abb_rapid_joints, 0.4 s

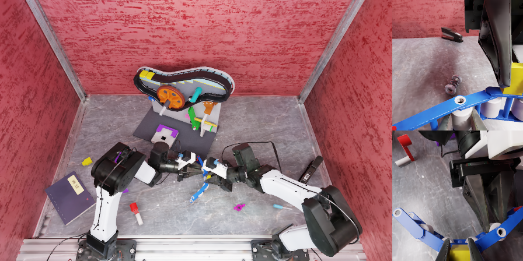R joints 29 82 38 -7 -40 -36, 239 -55 103, 13 79 -60, 98 -17 -2, 18. L joints -28 122 45 58 62 17, 292 -25 69, -5 -99 -16, -100 5 1, 21. Camera -132 21 962, 57 -3 -82, -1 -100 3
T_ROB_R: MoveAbsJ [29.3,81.7,37.7,-6.6,-39.9,-36.0], vmax, fine, tool0;
T_ROB_R: g_MoveTo 17.7;
T_ROB_L: MoveAbsJ [-28.2,122.4,44.7,57.6,61.5,16.8], vmax, fine, tool0;
T_ROB_L: g_MoveTo 20.8;

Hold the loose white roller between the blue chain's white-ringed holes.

T_ROB_R: MoveAbsJ [29.3,81.7,37.7,-6.5,-39.8,-36.0], vmax, fine, tool0;
T_ROB_R: g_MoveTo 0.0;
T_ROB_L: MoveAbsJ [-28.2,122.5,44.7,57.8,61.5,16.7], vmax, fine, tool0;
T_ROB_L: g_MoveTo 36.1;
